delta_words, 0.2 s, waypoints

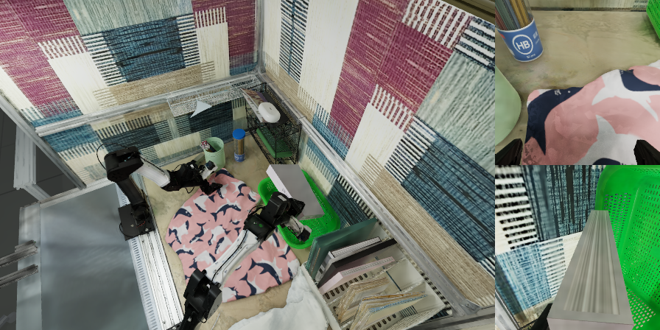R 195 895 469, 72 48 50, -45 87 -19, 39. L -158 1088 734, 76 49 42, 48 1 -88, 94. Camera 1152, 0 80 60, 100 0 0

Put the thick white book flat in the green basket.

R right 17 down 67 away 3 tipnear 4 tipleft 6 close 11 L right 0
